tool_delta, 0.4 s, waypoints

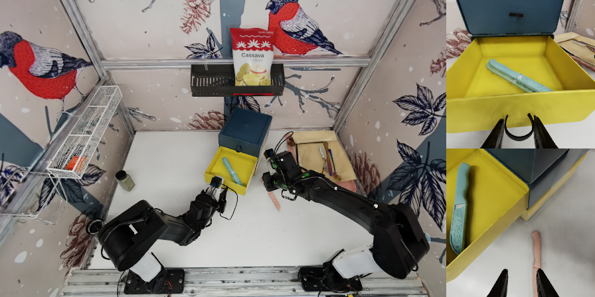R 176 741 466, -25 77 58, 93 3 36, 33. L -6 767 433, 44 27 85, 89 0 -46, 29. Camera 884, 0 77 64, 100 0 0

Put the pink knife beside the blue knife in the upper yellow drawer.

R433536550497508496510 L500500500500500500483
